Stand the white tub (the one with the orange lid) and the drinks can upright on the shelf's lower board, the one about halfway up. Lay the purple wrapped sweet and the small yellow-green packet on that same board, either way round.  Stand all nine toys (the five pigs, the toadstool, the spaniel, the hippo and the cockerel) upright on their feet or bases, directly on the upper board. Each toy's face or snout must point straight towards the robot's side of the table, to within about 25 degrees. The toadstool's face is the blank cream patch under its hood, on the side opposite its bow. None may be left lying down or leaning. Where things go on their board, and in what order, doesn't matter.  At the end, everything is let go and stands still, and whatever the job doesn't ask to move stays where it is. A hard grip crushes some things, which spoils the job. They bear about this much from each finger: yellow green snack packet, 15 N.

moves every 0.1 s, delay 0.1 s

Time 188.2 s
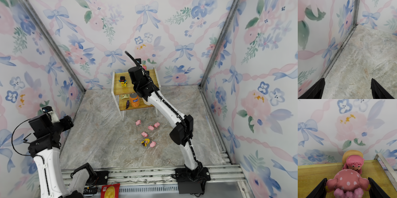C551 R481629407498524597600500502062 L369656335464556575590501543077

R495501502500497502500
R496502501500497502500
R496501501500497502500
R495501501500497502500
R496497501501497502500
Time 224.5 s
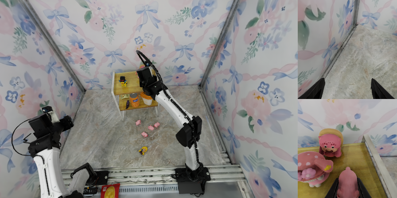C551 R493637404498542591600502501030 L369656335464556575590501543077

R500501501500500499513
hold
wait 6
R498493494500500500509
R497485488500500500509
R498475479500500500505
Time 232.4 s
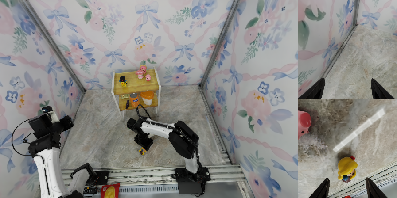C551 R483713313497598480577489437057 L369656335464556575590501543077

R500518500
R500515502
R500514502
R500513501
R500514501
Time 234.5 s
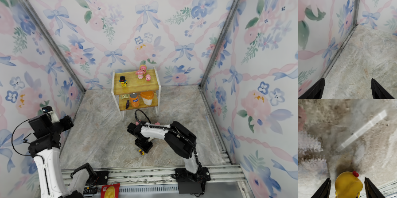C551 R483722312498598483576491436051 L369656335464556575590501543077

R500499500500500500493
R500499500500500500493
R500499500500500500493
R500499500500500500493
R500499500500500500493
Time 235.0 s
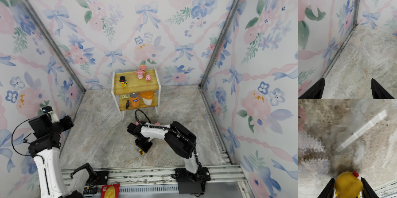C551 R483722312498598483576490436038 L369656335464556575590501543077

R500499500500500500493
R500499500500500500495
R500499500500500500495
R500499500500500500506
hold
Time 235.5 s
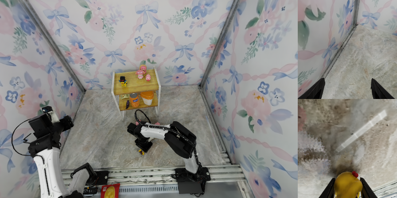C551 R483722312498598483576490436037 L369656335464556575590501543077

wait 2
R500487501
R500475501
R495471511506496501500
R490470520512493502500
R487476529519490502500
R485481534523487502500
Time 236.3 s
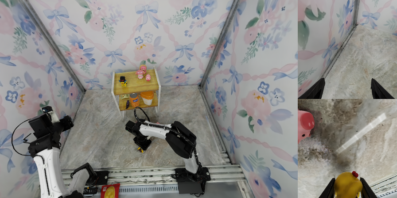C551 R481716316499599488578493437037 L369656335464556575590501543077

R483485538526486502500
R479486543528486502500
R473486546529486503500
R470486548530486503500
R468489548530486502500
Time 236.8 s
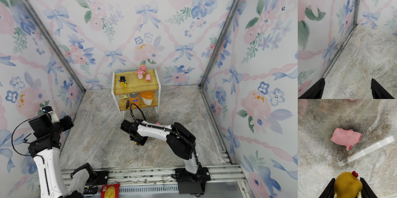C551 R476712327499599515586509450037 L369656335464556575590501543077

R468491547530487500500
R465490547530488500500
R463487546531488500500
R461485546532489500500
R461484545532490499500
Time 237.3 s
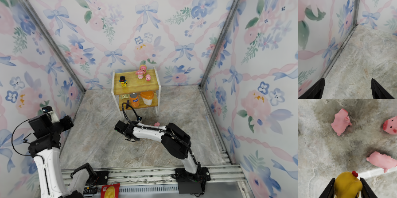C551 R466710339496590544593519469037 L369656335464556575590501543077

R460483543533491499500
R460482541533492499500
R460480538533493498500
R459479536534494498500
R458477532534495498500
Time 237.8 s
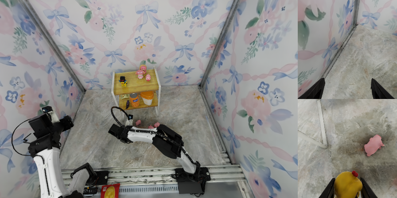C551 R454710350493571570597521488037 L369656335464556575590501543077

R459476527534496498500
R459476522534498498500
R459476518534499498500
R461478511533501498500
R463480505533503497500
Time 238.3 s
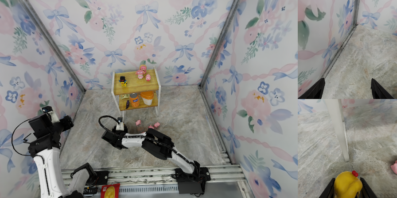C551 R439709355491544589599514503037 L369656335464556575590501543077

R471484499529505497500
R478487497525507498500
R487487497519507500500
R494487504514507503500
R499488509510506505500
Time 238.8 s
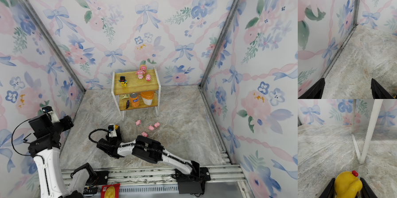C551 R430712352494519598600501506037 L369656335464556575590501543077

R500491511507505506500
R500494511506504506500
R500498511505503505500
R500499510504503505500
R500498509503502505500
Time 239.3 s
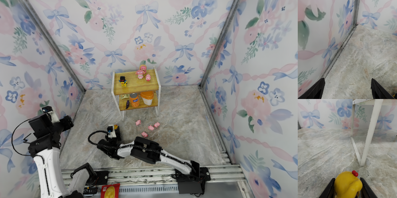C551 R429713353496513599600501504037 L369656335464556575590501543077

R501496509503502505500
R501495508502502504500
R501496507502502504500
R501497507502502504500
R501497507502502504500
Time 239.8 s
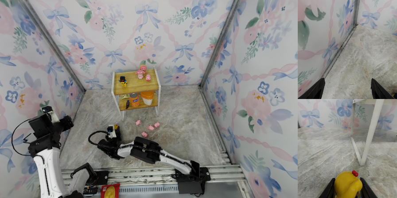C551 R429713354497513599600500504037 L369656335464556575590501543077

R501496507502502504500
R501496507502502504500
R501497507502502504500
R501497506502501504500
R500497504501501503500
R500497501
R499498499
hold
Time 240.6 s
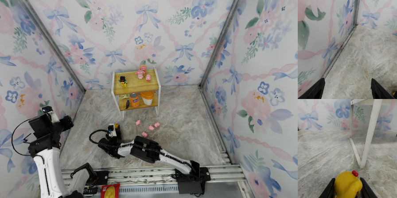C551 R429713355498512599600502502037 L369656335464556575590501543077

hold
R499501499
R499503499501500500500
R499505499
R500507499
R500505499
R500502499
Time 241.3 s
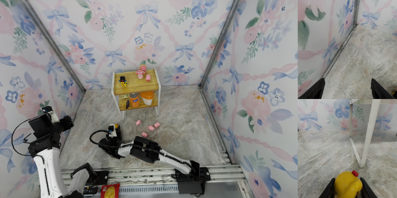C551 R430714356498511599600503501037 L369656335464556575590501543077

hold
hold
R500501499500500499515
R500501499500500499515
R499501499500499499510
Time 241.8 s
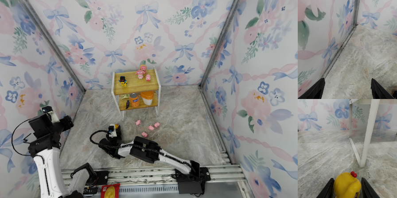C551 R430714356499510599600504501046 L369656335464556575590501543077

hold
R499502500
R500502499
R500503499
R500503499
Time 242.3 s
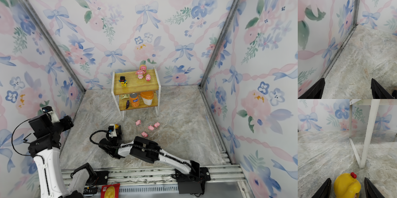C551 R430714356498510599600504501051 L369656335464556575590501543077

R500503499
R500503499
R500503499
R500503499
R500503499
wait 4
R499491493500500500505
R499482485500500500505
R499472476500499500500
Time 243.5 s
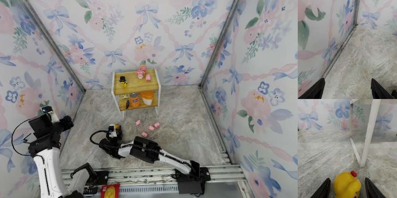C551 R430715355498511599600502502054 L369656335464556575590501543077

R500458470499498501500
R502451482497493502500
R505451497495489503500
R507461509493484502500
R506471513491480501500
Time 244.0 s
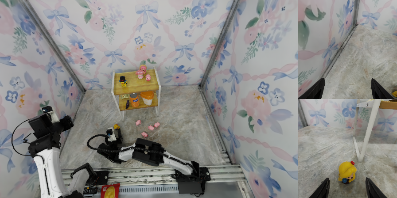C551 R431709346488516598599497513056 L369656335464556575590501543077

R504477513492477501500
R500476510493475502500
R496474505494473504500
R493472502496472505500
R492471500497471506500
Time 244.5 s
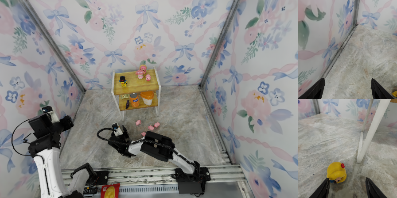C551 R436710350465531589592494539056 L369656335464556575590501543077

R492472500499471507500
R492472498500470508500
R492471496501470508500
R490471495503470509500
R489469495504469510500
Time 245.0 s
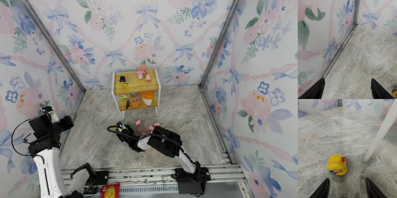C551 R439712350439538570575497566056 L369656335464556575590501543077

R488472495505469511500
R489474496505469511500
R489477497506471511500
R489483497506473510500
R491491495505476508500
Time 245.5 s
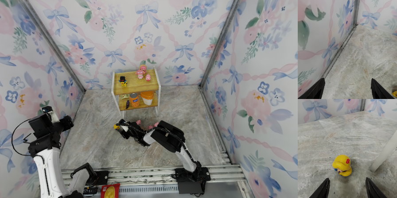C551 R438711350418533547550502587056 L369656335464556575590501543077

R492496496504480506500
R492493498504484506500
R491488501505487507500
R491485504505488508500
R492485505505490507500
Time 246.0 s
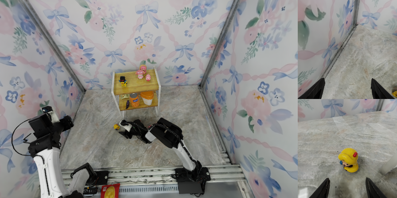C551 R438716349410531529532504595056 L369656335464556575590501543077

R494484505505493506500
R494483505504495506500
R493482504504497506500
R494482505504498505500
R495483506504499505500
